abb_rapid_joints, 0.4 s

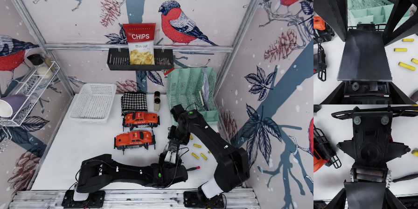R joints 26 89 77 -71 -5 43, 257 -162 147, 4 15 -99, -29 -94 -16, 54. L joints -81 115 76 -12 -52 -47, 193 -142 106, 83 -26 -49, -29 -96 2, 62. Camera -117 -41 903, 64 -2 -77, 1 -100 3
T_ROB_R: MoveAbsJ [25.6,89.3,76.9,-71.2,-4.7,43.3], vmax, fine, tool0;
T_ROB_R: g_MoveTo 53.8;
T_ROB_L: MoveAbsJ [-81.4,115.3,75.8,-12.3,-51.9,-46.5], vmax, fine, tool0;
T_ROB_L: g_MoveTo 61.9;

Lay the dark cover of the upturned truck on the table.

T_ROB_R: MoveAbsJ [25.0,89.5,77.6,-71.6,-4.6,42.6], vmax, fine, tool0;
T_ROB_R: g_MoveTo 13.2;
T_ROB_L: MoveAbsJ [-81.0,116.3,74.4,-16.0,-50.2,-46.9], vmax, fine, tool0;
T_ROB_L: g_MoveTo 55.7;
